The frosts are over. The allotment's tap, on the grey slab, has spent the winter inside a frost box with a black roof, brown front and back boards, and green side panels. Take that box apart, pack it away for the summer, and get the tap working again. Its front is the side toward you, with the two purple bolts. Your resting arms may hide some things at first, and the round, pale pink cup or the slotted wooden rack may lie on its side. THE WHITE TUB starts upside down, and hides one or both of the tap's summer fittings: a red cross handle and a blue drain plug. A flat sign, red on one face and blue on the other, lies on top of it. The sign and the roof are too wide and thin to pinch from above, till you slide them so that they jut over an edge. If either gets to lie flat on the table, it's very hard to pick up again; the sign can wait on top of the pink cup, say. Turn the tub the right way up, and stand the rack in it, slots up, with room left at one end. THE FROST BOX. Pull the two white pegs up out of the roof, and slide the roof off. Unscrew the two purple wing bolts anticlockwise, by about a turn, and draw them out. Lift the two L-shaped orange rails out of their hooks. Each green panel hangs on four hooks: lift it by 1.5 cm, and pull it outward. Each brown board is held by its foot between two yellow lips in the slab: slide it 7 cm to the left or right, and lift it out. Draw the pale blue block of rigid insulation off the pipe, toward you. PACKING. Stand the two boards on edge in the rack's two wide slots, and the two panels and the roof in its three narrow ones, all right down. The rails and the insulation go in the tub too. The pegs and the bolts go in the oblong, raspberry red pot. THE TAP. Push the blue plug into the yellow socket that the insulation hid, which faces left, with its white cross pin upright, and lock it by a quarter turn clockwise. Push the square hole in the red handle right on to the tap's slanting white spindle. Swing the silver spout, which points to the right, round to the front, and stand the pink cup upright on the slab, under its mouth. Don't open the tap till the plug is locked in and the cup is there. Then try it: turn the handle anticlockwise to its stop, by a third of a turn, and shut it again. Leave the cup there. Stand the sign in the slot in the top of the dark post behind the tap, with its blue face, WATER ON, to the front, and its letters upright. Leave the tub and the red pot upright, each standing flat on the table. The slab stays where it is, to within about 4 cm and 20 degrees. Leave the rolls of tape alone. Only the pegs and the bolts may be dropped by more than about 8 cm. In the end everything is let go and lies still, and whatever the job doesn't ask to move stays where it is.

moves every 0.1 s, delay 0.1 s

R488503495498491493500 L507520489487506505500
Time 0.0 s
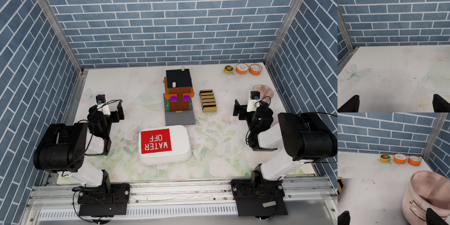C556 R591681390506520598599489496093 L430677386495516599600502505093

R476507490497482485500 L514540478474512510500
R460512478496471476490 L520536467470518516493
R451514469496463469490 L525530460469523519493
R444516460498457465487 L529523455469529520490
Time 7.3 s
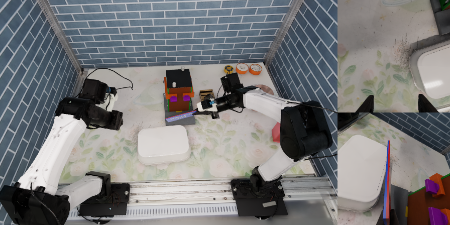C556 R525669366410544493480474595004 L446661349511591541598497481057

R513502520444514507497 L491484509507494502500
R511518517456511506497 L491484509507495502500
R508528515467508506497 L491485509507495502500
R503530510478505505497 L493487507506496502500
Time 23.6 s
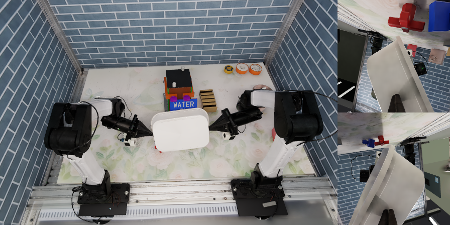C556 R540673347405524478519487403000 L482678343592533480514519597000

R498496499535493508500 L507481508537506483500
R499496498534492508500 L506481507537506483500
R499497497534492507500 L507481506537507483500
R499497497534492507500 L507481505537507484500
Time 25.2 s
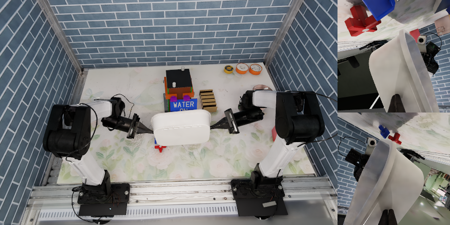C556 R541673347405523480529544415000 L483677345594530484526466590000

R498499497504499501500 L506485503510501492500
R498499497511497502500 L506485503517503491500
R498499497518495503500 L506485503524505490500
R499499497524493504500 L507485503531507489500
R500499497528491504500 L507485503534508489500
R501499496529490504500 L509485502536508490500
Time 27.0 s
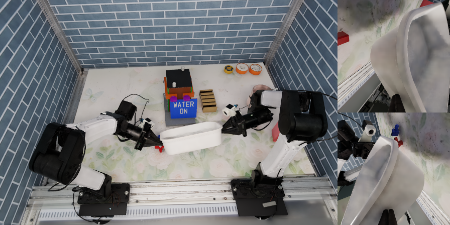C556 R551676343407530478533594489000 L494680331589539478544415529000

R515519472524482500500 L523498512544509492500
R515520473524481501500 L523497514545509491500
R514522473524481501500 L525496516547509490500
R513523474524481502500 L525494518547509489500
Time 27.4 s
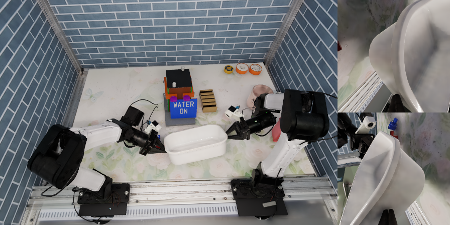C556 R555680339409533475531594510000 L498686327586545476548413509000

R512523475525481502500 L526493520548509487500
R511522477525481503500 L526490524548510486500
R510522478525481503500 L527490525548510485500
R508522479525481504500 L527489527547511484500
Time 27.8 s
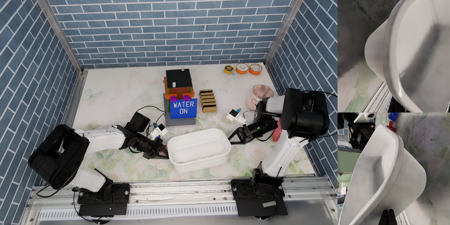C556 R559686335412537471525589538000 L501692323582552476549415481000

R507521479524481504500 L528488528547511483500
R506520482524482505500 L527486530547512481500
R504518484523483506500 L527484532548512480500
R502513486517486504500 L526478533542509480500
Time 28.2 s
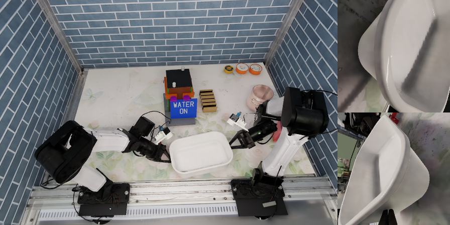C556 R561692333414540469514578560000 L502698321579556477544421458000

R500511486510490503500 L526476533536506481500
R500510487505493501500 L526475533530503481500
R499511487502494501500 L526477533527502482500
R499510487500495500500 L526476533526502482500
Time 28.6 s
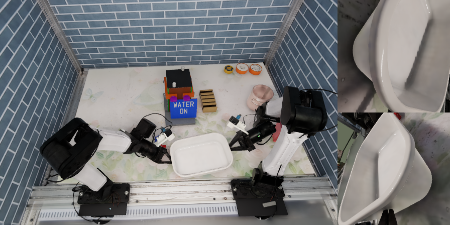C556 R561695333415541468510572568000 L503701322579558478541424450000

R498510487499495500500 L527475533526501482500
R497509487498496501500 L527476532526501482500
R496505487498496501500 L527474532526501482500
R496502486497497502500 L526472532525501482500
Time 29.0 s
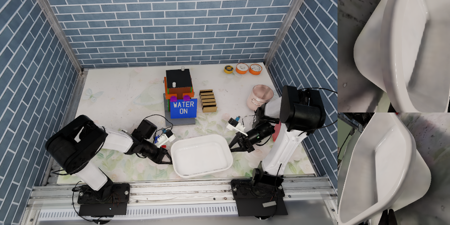C556 R562699333416543467509571570000 L503704322579558477540425448000

R495498486497497502500 L526470532525500482500
R495497486497497502500 L526469532525500483500
R495497486496497502500 L526469532525500483500
R495496486496497502500 L525469533524500483500
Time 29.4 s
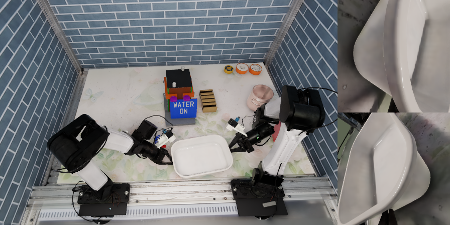C556 R562699333416544468509570571000 L504704322579558477540425448000

R495496485496497502500 L525468533524500483500
R495496485496497502500 L525468533524500483500
R495496486496497502500 L525468533524500483500
R495496485496497502500 L525469533524500483500
R495496485496497502500 L525468533524500483500
R495496485496497502500 L525468533524500483500
R503499481495494497500 L518475529522500486500
R511503477494492492500 L510482525519499490500
R517499477493491488500 L501488519516499493500
R522494479494492486500 L491493513512499496500
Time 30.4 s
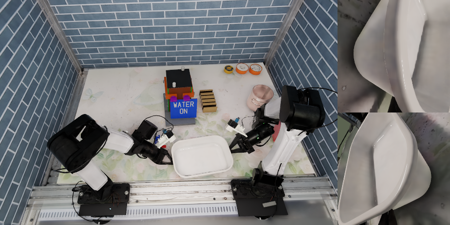C556 R563700331419546464510572569000 L504704322579557478539425446000

R522486485497494486500 L483489515512498496500
R522482490500495487500 L477485518512497496500
R518484493501496489500 L480482520513497495500
R515487493500496491500 L485483519514498495500
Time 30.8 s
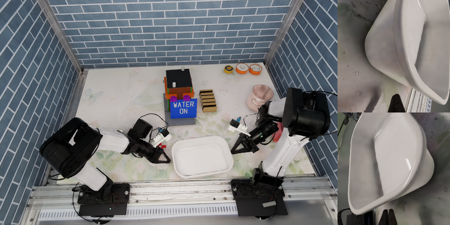C556 R567696331423553463514570570000 L499702323580558481540427445000

R512493491499496493500 L492489514512499496500
R510496491498496494500 L496493512511499496500
R509498491499496495500 L499494512510500496500
R509499492499496495500 L500494513511499496500
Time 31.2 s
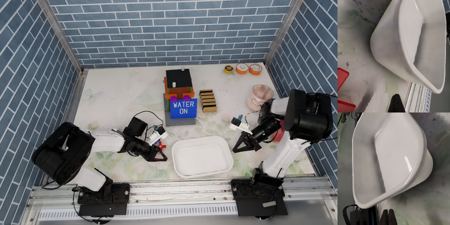C556 R568694331425554463516570570000 L496700324580557482540427444000

R508499492500496495500 L500493514511499496500
R508499492500496495500 L500493515511499496500
R507499493500497496500 L501494514510499497500
R505500495500497497500 L502496510508499497500
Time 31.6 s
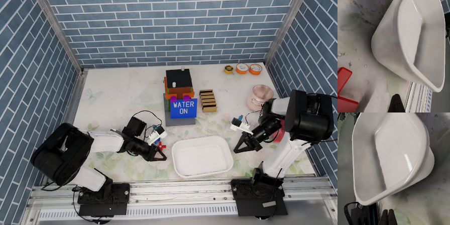C556 R569694330427557462517569570000 L495699326581556485539429441000

R503501496 L502497507506499498500
R501501498 L501499505504499500500
L500500504
L500501503
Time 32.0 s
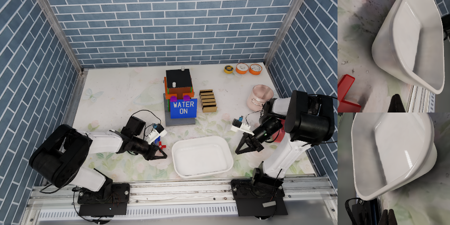C556 R570694329429558460517569570000 L496698327582556488537431438000

hold
hold
hold
hold
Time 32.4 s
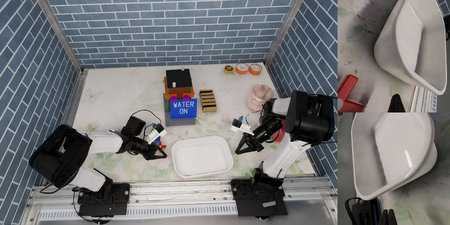C556 R570694329429558460517569570000 L496698327582556489538432438000

hold
R495486498497502501500 L489496489494502502500
R491472496493504501500 L477492477489504505500
R491463506493505495514 L465479483490501509514
R492461517493505489507 L458469490493498510506
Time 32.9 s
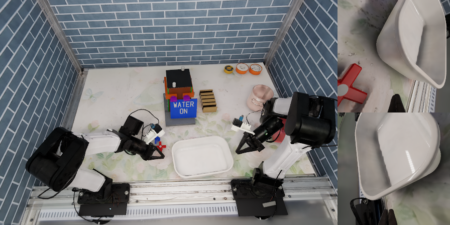C556 R570689328429558460519570569003 L491696326579559488542432440004

R495469542493507480513 L449462506499491518510
R499478560491510472507 L440462514503485526505
R502485576492515467519 L433462519506478534521
R504492582493520464514 L427464522507472538516
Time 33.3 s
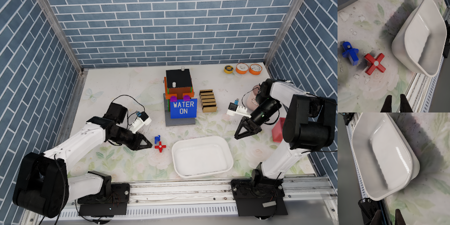C556 R568679343441572463533563570019 L478682335572570505558444441017

R504497585495526463521 L427465522506467537523
R504498588499530463515 L427465525506464535515
R501502590502537464523 L436470522505466530518
R499506592504542464516 L444473520505469525511
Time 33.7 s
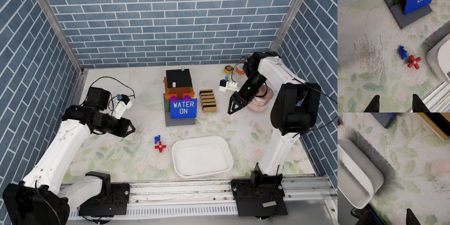C556 R567673375465591477569541560051 L456664347535586537590480461048

R490516593508547468528 L457481513503475519510
R482524595512550472521 L466486510502479514505
R475540574510545478521 L476492506500485510505
R471551558509538483511 L482495504500489507500
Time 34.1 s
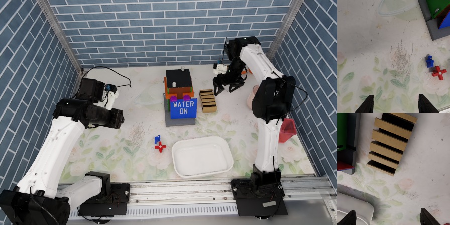C556 R559677400487599495594514530084 L446658351513587547598496479059

R477551536505528488508 L489497502499492504500
R482545528505521491500 L493499500499494502500
R488532524506515494500 L495499499499496502500
R492525521506510496500 L496499499499497501500
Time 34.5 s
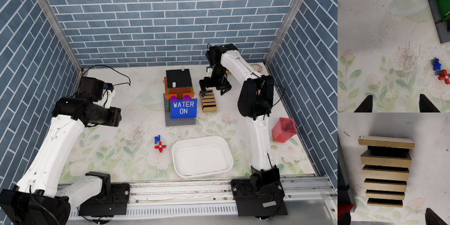C556 R552689403496600494599504512091 L444658352509588547599499483060

R494520518506507498500 L497499499
R496518516505505498500 L498499499
R496517515504504498500 L498499499
R496515515504503499500
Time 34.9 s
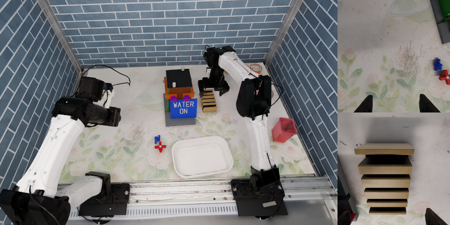C556 R552691404498600496600502506091 L443657351508588547599499485060

R496514514504502499500
R496514515504502499500
R496512513504501499500
R497507510504501499500
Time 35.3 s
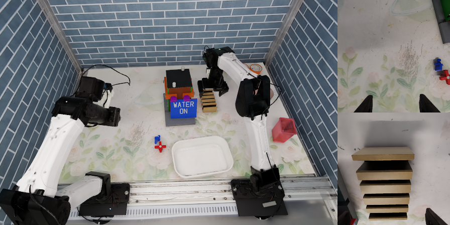C556 R551694406499600497600501505091 L443657351507588547599499485060

R498501508504500500500
R500498505
R501498501
R501498499
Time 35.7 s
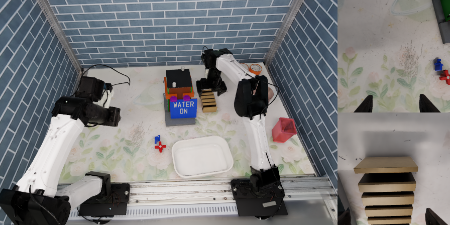C556 R550695408499600500600501505091 L443657351507588547599499485060

R501498498
R501498497
R501498498
R501497498
R501496499
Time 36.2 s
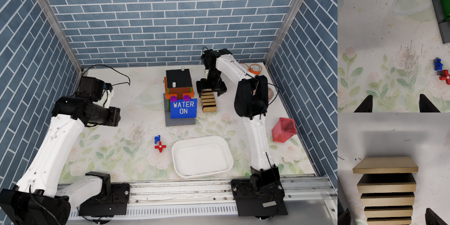C556 R550695408499600500600501505091 L443657351507588547599499485060

R501496499
R501496499
R500496500
R500496500
R500495500
R500496500
R500496500
R500497500
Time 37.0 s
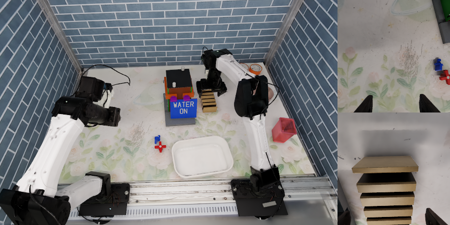C556 R550695408499600500600501505091 L443657351507588547599499485060

hold
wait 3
R499505500
R497509501502499500500
R498517500
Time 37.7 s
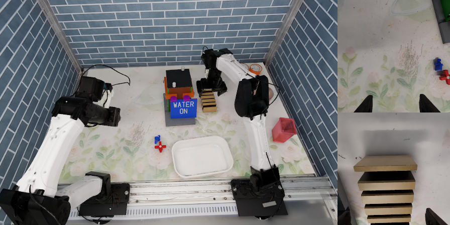C556 R551695407499600499600501505091 L443657351507588547599499485060

R498522501502499500500
R497519503502499500500
R497516505
R496510505
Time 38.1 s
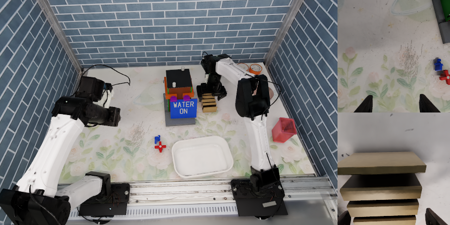C556 R551702405500600498600500505091 L443657351507588547599499485060

R497507505
R496502506
R496501505
R497501504
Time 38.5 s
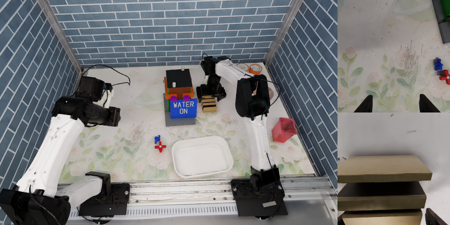C556 R551703406500600498600500505091 L443657351507588547599499485060

R497501503
R497501502
R498501501
hold
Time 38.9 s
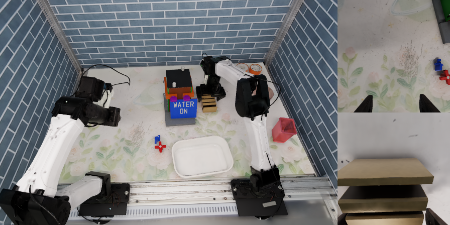C556 R550703406499600500600501505091 L443657351507588547599499485060

hold
hold
hold
R501500500499501500460
R501500500499501500460
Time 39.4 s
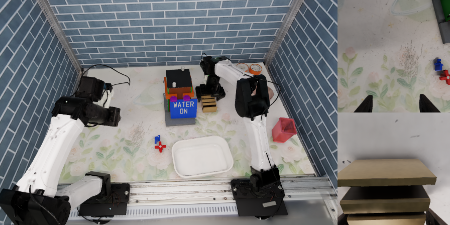C556 R550703406500600500600500506072 L443657351507588547599499485060

R500500500499500500460
R500500500499500500460
R500500500499500500460
R500500500499500500460
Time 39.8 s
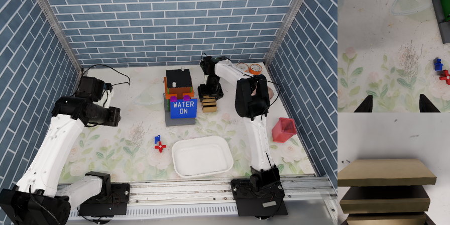C556 R550703406500600500600500506070 L443657351507588547599499485060

R500489500
R500478501500499501490
R511469491
R523465478500498501490
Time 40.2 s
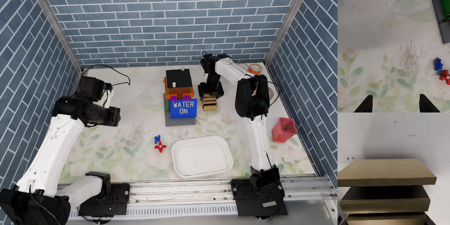C556 R550699407500600500600500506070 L443657351507588547599499485060

R532458452499499500490
R538447437500501500490
R520446427503502501490
R499452424504502501490
